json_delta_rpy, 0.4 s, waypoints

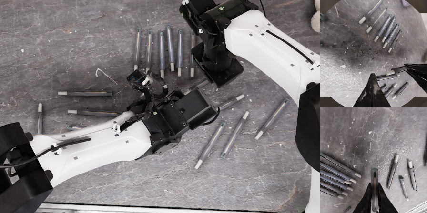R 351 -119 74, 5 -8 -100, -83 -55 0, 13. L 277 -21 68, 55 -11 -83, 50 -75 44, 0. Camera 6 13 838, 33 -1 -94, -2 -100 0

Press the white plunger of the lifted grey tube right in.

{"right": {"position": {"x": -1.3, "y": 3.8, "z": 3.0}, "rotation": {"roll": -0.1, "pitch": -0.1, "yaw": 0.9}, "grip": 0.00}, "left": {"position": {"x": 4.8, "y": -0.6, "z": -0.8}, "rotation": {"roll": 0.8, "pitch": -1.2, "yaw": 1.5}}}
